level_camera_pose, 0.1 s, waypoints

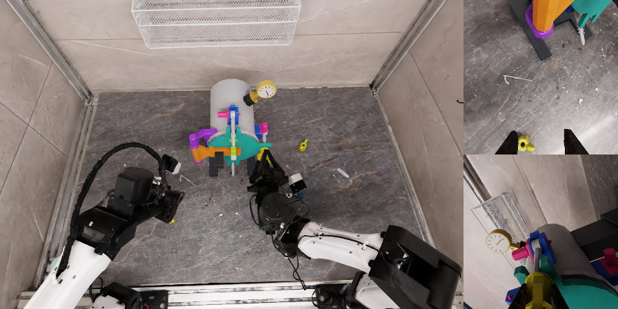R 90 632 318, -2 2 100, -42 91 -3, 21. L -151 665 225, 33 79 52, 89 -7 -45, 38. Camera 838, 0 89 45, 100 0 0
R522658330498502600458591497021 L462666306533579552589493455038

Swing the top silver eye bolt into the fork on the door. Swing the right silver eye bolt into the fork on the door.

R523658330500501600456590499011 L458675298523592532597476500039
